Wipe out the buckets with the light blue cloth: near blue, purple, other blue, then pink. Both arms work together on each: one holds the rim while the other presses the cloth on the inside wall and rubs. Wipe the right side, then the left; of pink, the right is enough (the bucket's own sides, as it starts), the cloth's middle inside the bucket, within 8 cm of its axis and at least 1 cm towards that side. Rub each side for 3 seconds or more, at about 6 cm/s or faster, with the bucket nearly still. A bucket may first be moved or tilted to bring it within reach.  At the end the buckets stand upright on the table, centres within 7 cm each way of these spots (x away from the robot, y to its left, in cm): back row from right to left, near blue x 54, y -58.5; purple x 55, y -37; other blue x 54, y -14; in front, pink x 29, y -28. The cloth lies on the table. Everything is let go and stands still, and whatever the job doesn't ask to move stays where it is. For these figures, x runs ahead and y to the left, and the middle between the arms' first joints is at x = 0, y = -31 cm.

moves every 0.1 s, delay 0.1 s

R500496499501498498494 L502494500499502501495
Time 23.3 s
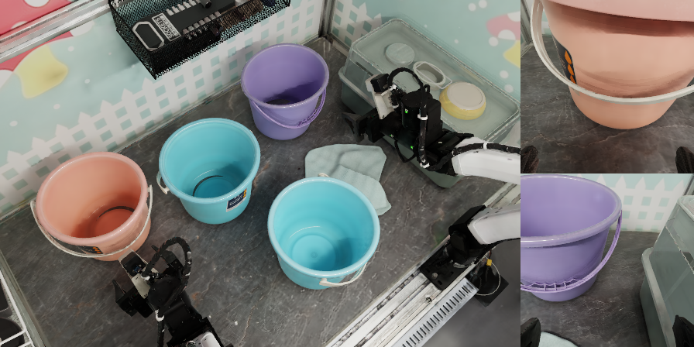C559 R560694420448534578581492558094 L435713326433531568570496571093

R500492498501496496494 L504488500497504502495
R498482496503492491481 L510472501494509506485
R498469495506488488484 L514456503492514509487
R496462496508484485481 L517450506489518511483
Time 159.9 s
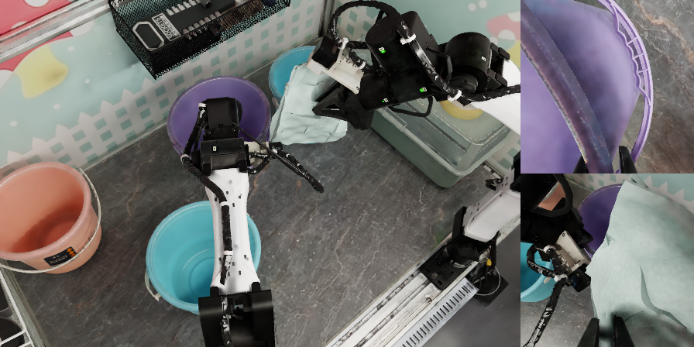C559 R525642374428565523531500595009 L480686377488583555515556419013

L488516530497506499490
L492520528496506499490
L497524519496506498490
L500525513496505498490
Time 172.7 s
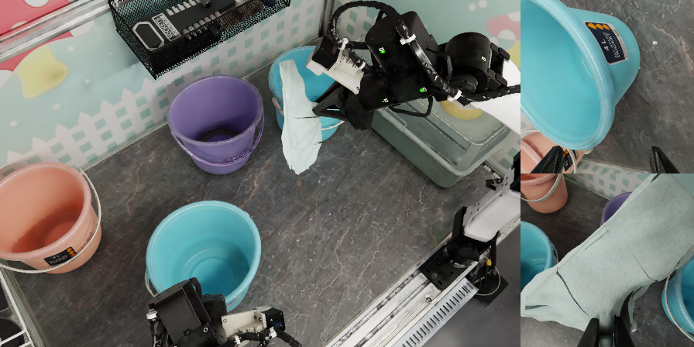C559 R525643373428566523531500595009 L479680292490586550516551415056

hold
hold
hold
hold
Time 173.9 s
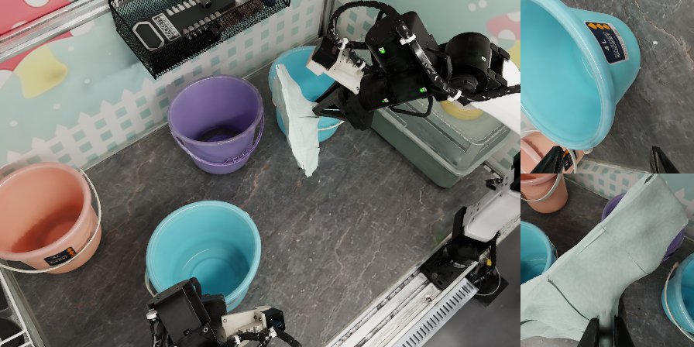C559 R525643373428566523531500595009 L479680292490586550516551415056

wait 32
L500503502
L500506504
L499515509500500501495
L498521513500500501495
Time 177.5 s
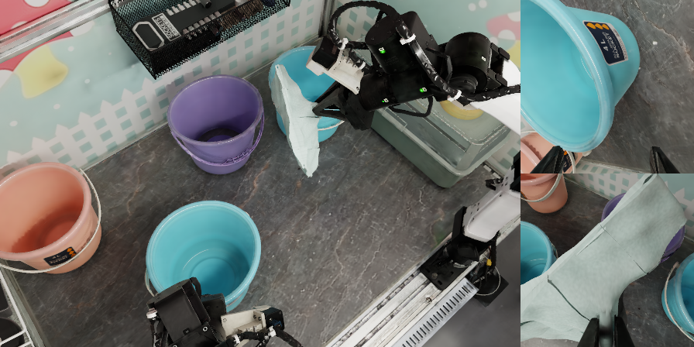C559 R525643373428566523531500595009 L479681293490586549516550415055

L498516511
L496513512502499502493
L496511513502499502494
L497514513
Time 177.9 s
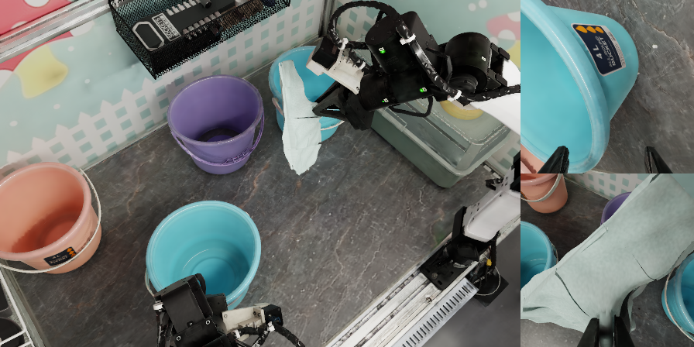C559 R525643373428566523531500595009 L479688296491587548516549414047

L497509510
L497507509502500501494
L498506508502500501494
L499508508
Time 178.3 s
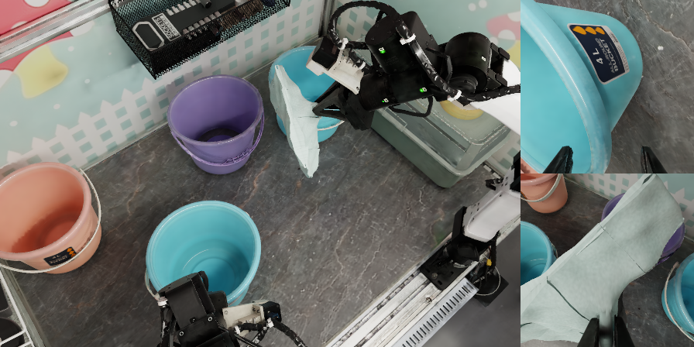C559 R525643373428566523531500595009 L479692298490587549516550415042

L499507507
L499506507
L498506506
L499507506
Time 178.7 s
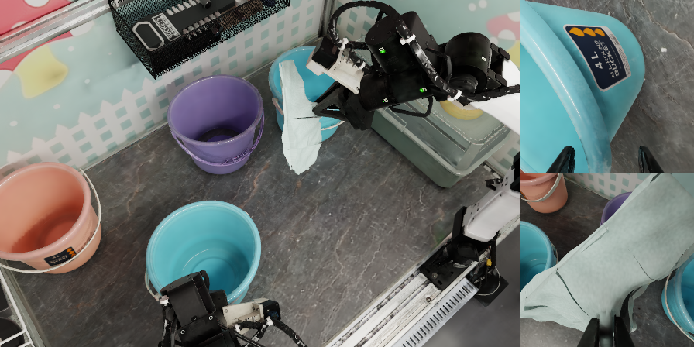C559 R525643373428566523531500595009 L478694299490586550516551415040

L499505505500500501483
L499503504500500500483
L499500503500500500491
hold
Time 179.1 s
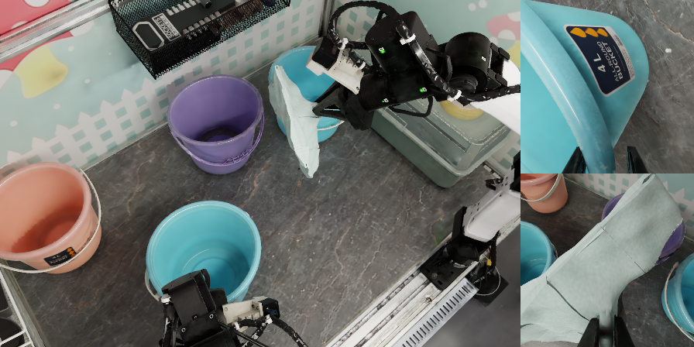C559 R525643373428566523531500595009 L478695300489586550515551416024

hold
hold
L501500500500500500484
L501500500500500500484
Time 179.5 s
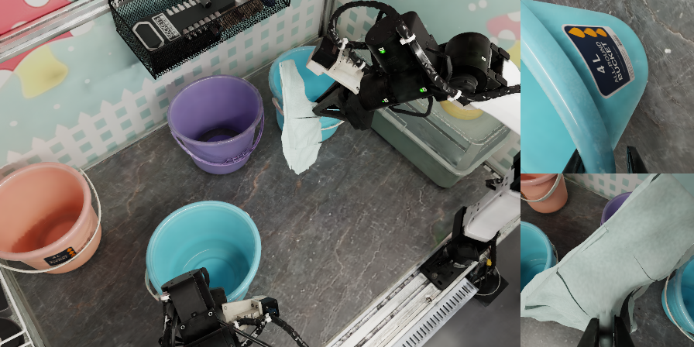C559 R525643373428566523531500595009 L478696301490586550516551415021

L501500499499500500489
L501500499499500500489
L501500499499500500489
hold
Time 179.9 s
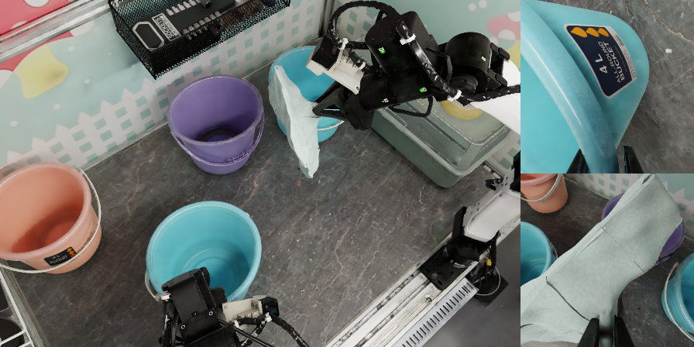C559 R525643373428566523531500595009 L478696301490586550516551415019

hold
hold
hold
hold
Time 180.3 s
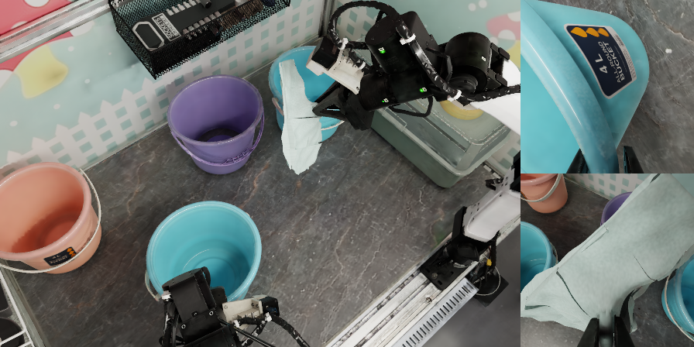C559 R525643373428566523531500595009 L478696301489586550516551415019

hold
hold
hold
hold
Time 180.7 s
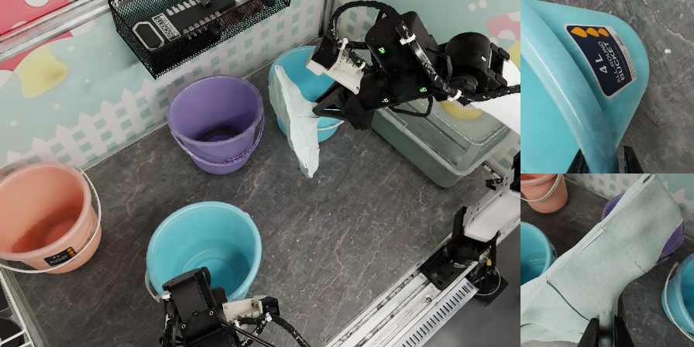C559 R525643373428566523531500595009 L478696301490586549516550415019

hold
hold
hold
hold
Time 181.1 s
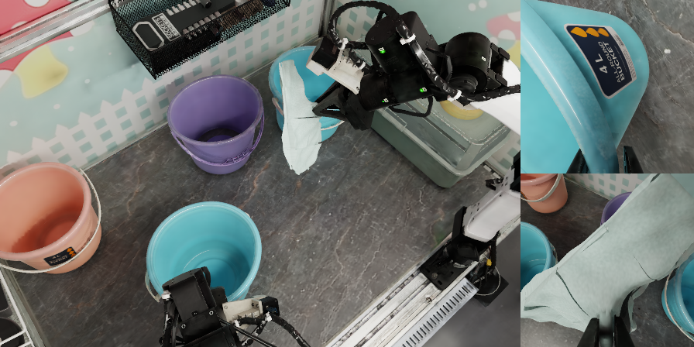C559 R525643373428566523531500595009 L478696301490587549516550415019

hold
hold
hold
hold
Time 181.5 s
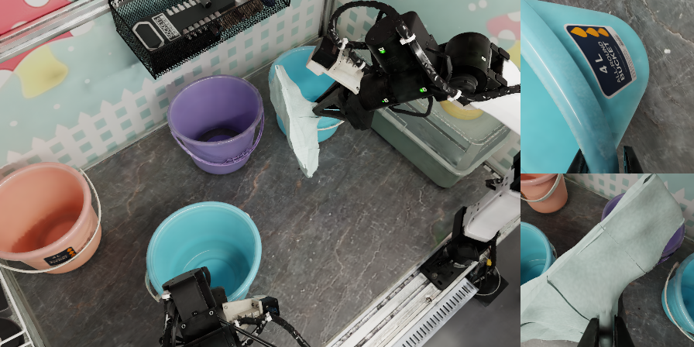C559 R525643373428566523531500595009 L478696301490587549516550415019

hold
hold
hold
L500498500
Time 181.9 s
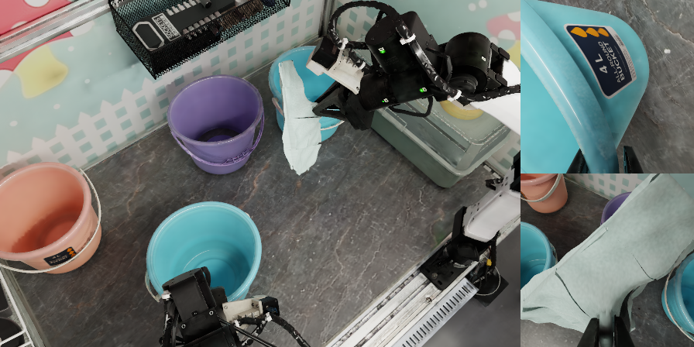C559 R525643373428566523531500595009 L478696301490587549516550415019

L500495500
L501489501
L501483503501501500490
L507476511502503500490
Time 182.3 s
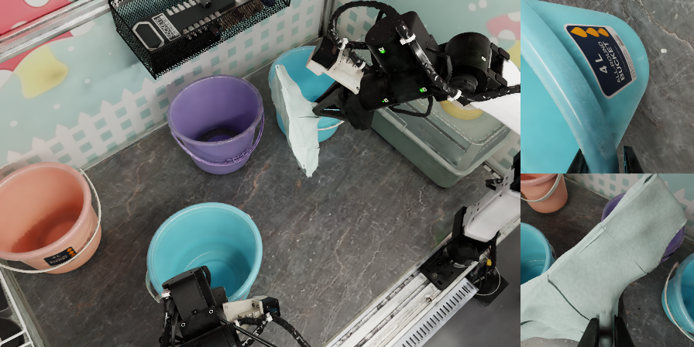C559 R525643373428566523531500595009 L478695300490587548516549414019

L511470518504506501490
L519472530506508501490
L522477537507509501490
L517484533507505500490
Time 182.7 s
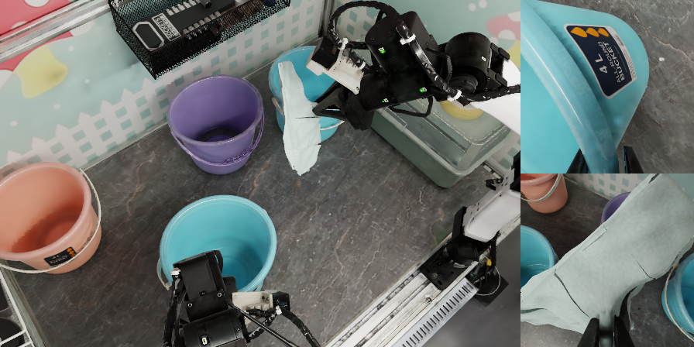C559 R525643373428566523531500595009 L484689304495589545507545411019

L517487535507504500490
L518486539509504500490
L521485545510505501490
L525485549511505500490
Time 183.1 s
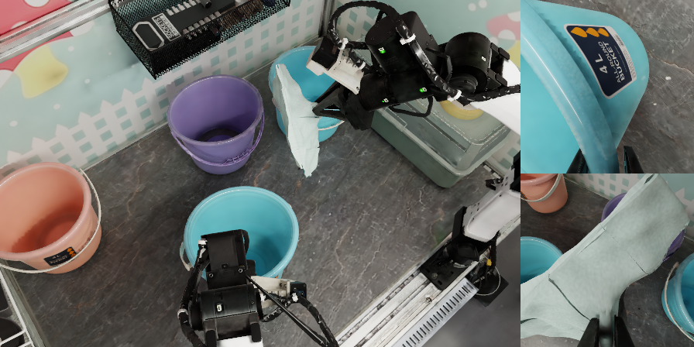C559 R525643373428566523531500595009 L492690310500591541497541409019

L525484550512504500490
L524483548512503499490
L525485549512502499490
L526487550512502498490
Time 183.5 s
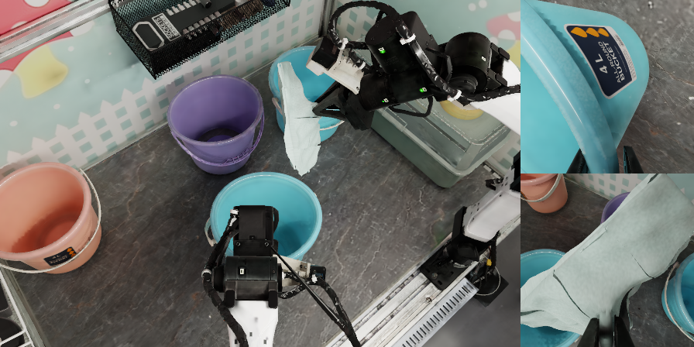C559 R525643373428566523531500595009 L500690319503591541489541409019

L518487541512500498490
L516489537512499498490
L516490536512499498490
R495500493500497500493 L515494534511499498490
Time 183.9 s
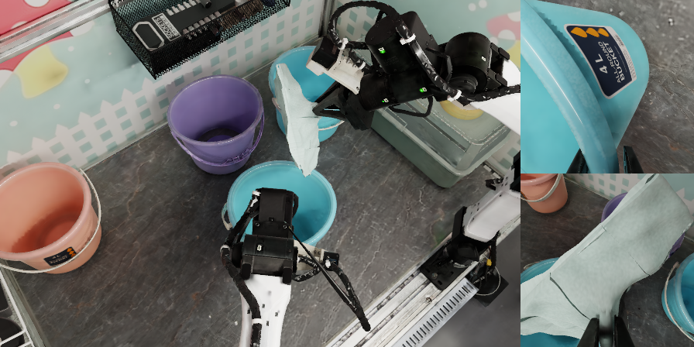C559 R525643373428566523531500595009 L507692327505591541484541410019

R490500485500494501493 L513497532511499497490
R486512479500491500493 L506500525509498497490
R483524474500488499493 L503502519508497497490
R487522481500491498493 L502501516508497498490
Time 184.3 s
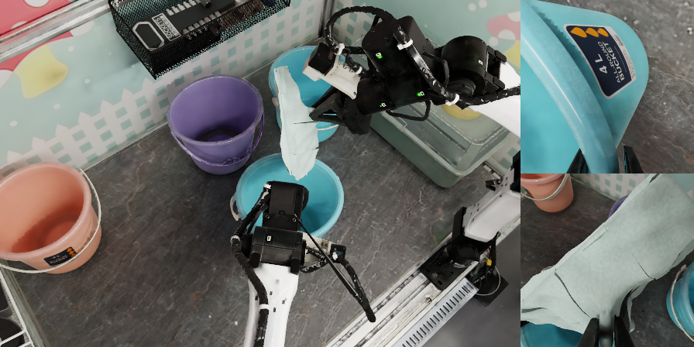C559 R523645370428566520527500596009 L511693332506590544483544412019

R495521488501494499493 L502502514507498498490
R499519494501497502493 L501502512506498498490
R502532496501497500493 L501503510505498498490
R502535496500497498493 L501504509505498498490
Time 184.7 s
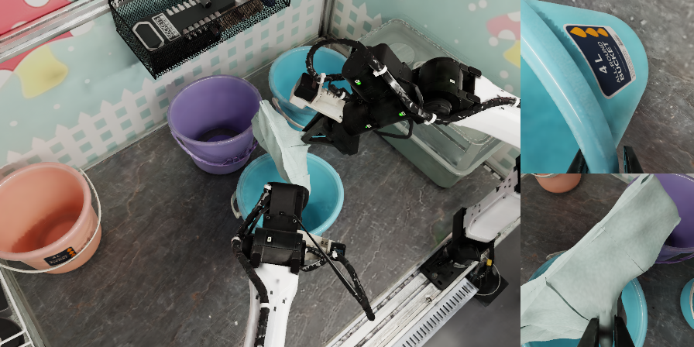C559 R521657367432571515522500597009 L511694334506589546483546413019

R499531496500498498493 L501505508504498498490
R498527497501498499493 L500506507504498498490
R498529497500498497493 L500506506503498498490
R498532497500499494493 L500506505503498499490
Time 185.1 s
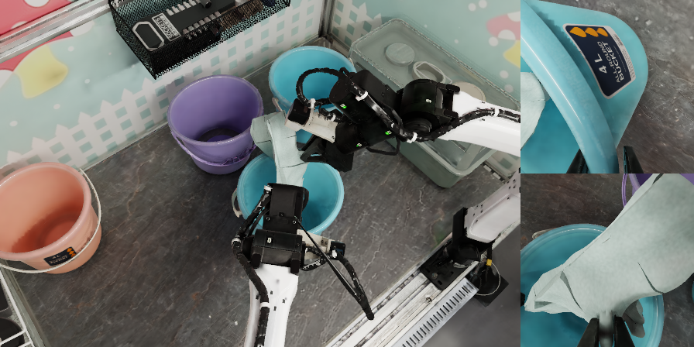C559 R522672367437576513522501598009 L511695335507588548484548414019

R498526498500499494493 L500505503502498499490
R498533498499500489493 L499505503
R499542499498502484493 L499504502
R503545498498505479493 L499504502
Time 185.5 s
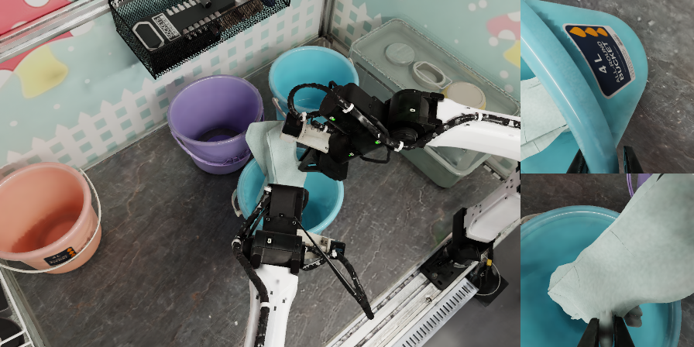C559 R521680366442581512521501598009 L511696336507587548484549414019

R509544498498507477493 L499504502
R510526499499507483493 L499504502
R512519500499508484493 L499503502
R513515499499509484493 L499503502
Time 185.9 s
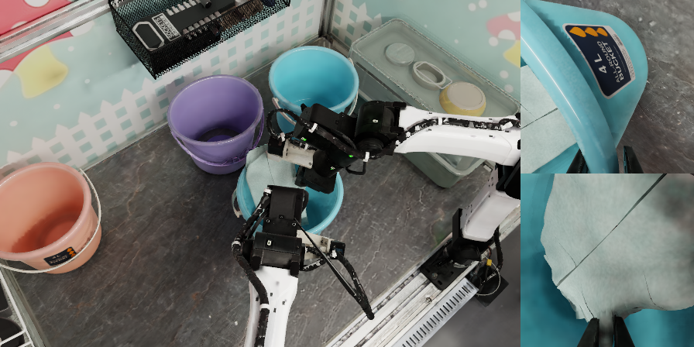C559 R521693366459591512525498597009 L511696335507587549485549414019

R512515498499508484493 L500503502
R514518498499508484493 L499503503
R515516498500507485493 L499503503
R513512499500507487493 L500503503
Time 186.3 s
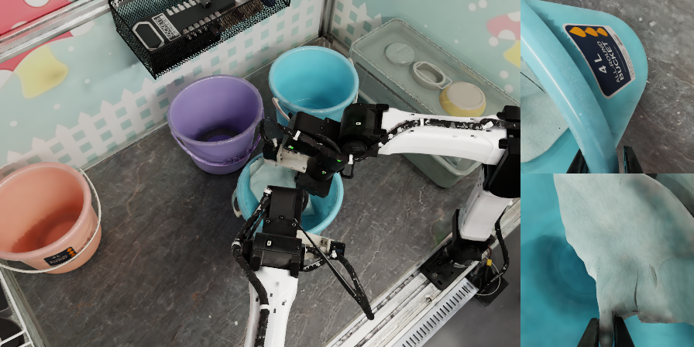C559 R523698365472595513531496595009 L511696335507587549485550414019

R512510499500506488493 L500503502
R511509499500506489493 L499503502
R511509499500505489493 L499503502
R511509498501505489493 L500503501
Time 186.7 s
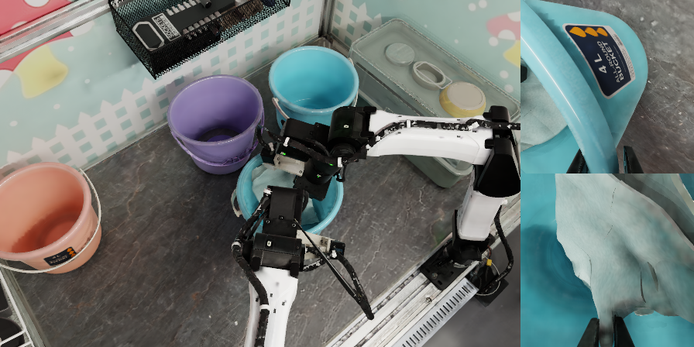C559 R524701365481597513535494593009 L511696336507586550485550415019

R511507498501504490493 L500503501
R511505498501503492493 L500503501
R511502499500502493493 L500503501
R510501499500501494493 L499503501
